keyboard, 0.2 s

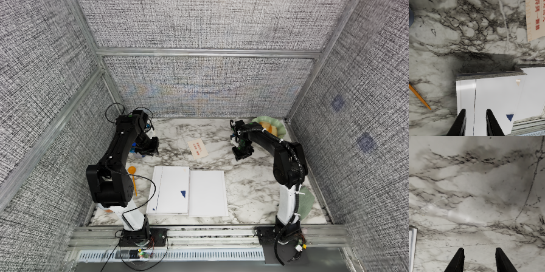R 213 805 515, 0 100 1, 93 0 38, 34. L -232 692 466, 21 97 9, 97 -21 7, 22. Camera 868, 1 77 64, 100 -2 0

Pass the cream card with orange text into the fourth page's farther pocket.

L> d14 f1 w16 q1 j1 z5
